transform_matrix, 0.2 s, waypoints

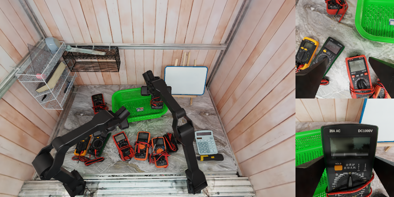R 518 -131 184, 58 -16 -80, -13 -99 11, 79. L 276 146 150, 37 23 -90, 35 -93 -9, 86. Camera -116 -59 907, 63 -1 -78, -1 -100 0
right matrix: 0.804 -0.129 0.580 0.518 -0.040 -0.986 -0.164 -0.131 0.593 0.109 -0.798 0.184; gripper: 0.079
left matrix: 0.859 0.348 0.375 0.276 0.280 -0.933 0.225 0.146 0.428 -0.089 -0.899 0.150; gripper: 0.086

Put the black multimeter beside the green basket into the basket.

right matrix: 0.791 -0.091 0.605 0.521 -0.001 -0.989 -0.147 -0.118 0.612 0.116 -0.782 0.186; gripper: 0.039
left matrix: 0.860 0.368 0.353 0.270 0.299 -0.925 0.236 0.135 0.413 -0.098 -0.905 0.141
